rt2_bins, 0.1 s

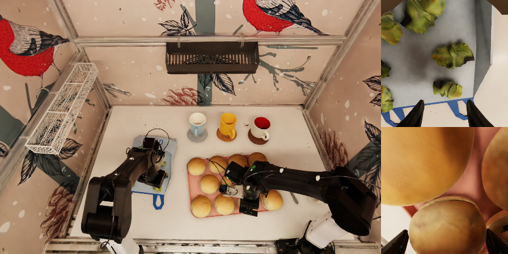R 182 -145 43, -1 -12 -99, 94 -34 3, 92. L 299 238 46, 2 -1 -100, -40 -92 0, 55. Camera -74 108 897, 61 -5 -79, -10 -99 -1

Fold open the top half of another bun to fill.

0 128 128 128 128 128 128 0 128 128 126 128 128 128 103
